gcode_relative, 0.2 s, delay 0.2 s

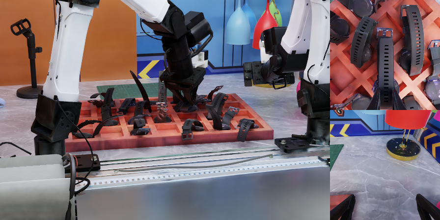R 374 -317 82, 91 -15 -40, -14 -99 4, 96. L 225 -51 72, 31 -29 -90, -70 -71 -1, 19. Camera -1071 299 471, 93 -21 -30, -22 -98 0

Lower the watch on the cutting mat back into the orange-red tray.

T2 G91 G1 X0.8 Y0.4 Z-0.7 A0.0 B0.0 C0.0 S14.4
